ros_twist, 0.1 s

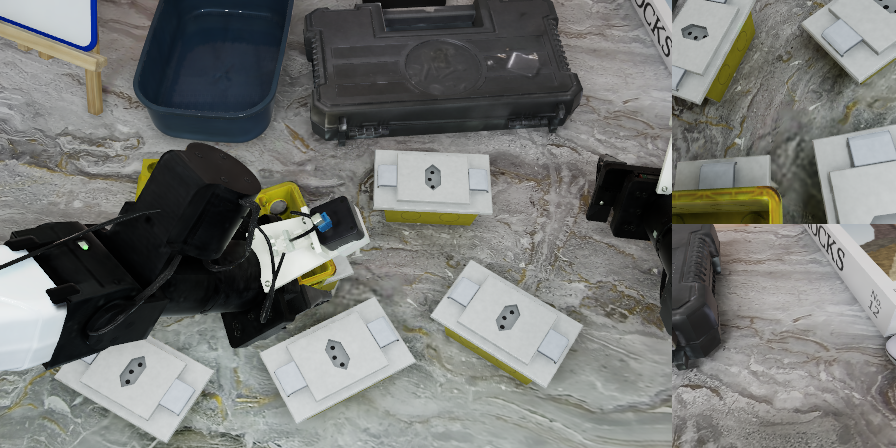R 383 -334 76, 91 -7 -40, -10 -99 -5, 90. L 231 20 121, 38 -62 -69, -92 -32 -22, 36. Camera -110 3 746, 54 -1 -84, -1 -100 1

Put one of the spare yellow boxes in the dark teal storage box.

right_twist: {linear: {x: 0.000, y: 0.000, z: 0.000}, angular: {x: 0.00, y: 0.00, z: 0.00}}
right_gripper: {position: 0.090}
left_twist: {linear: {x: 0.007, y: -0.006, z: -0.031}, angular: {x: 0.00, y: 0.03, z: -0.01}}
left_gripper: {position: 0.036}
